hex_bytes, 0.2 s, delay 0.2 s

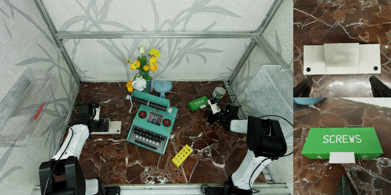R 388 849 537, -33 58 74, 91 0 41, 0. L -269 779 405, 0 88 47, 100 0 0, 95. Camera 873, 0 79 61, 100 0 0

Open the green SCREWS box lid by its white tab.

8157FD848800800800FFF7FC7FD7F9800800800000
